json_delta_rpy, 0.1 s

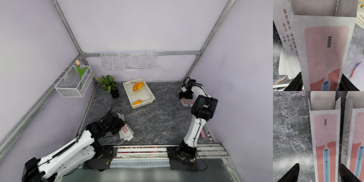R 468 -465 51, 20 -7 -98, -6 -100 6, 72. L 167 138 105, 34 -43 -83, 53 -64 55, 54. Camera -47 22 791, 64 1 -77, 1 -100 0

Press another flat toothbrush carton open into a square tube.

{"right": {"position": {"x": -3.5, "y": 3.5, "z": 1.2}, "rotation": {"roll": 0.3, "pitch": 0.0, "yaw": -1.5}}, "left": {"position": {"x": 0.1, "y": -9.3, "z": -0.7}, "rotation": {"roll": 1.4, "pitch": -0.2, "yaw": -3.5}, "grip": 0.59}}
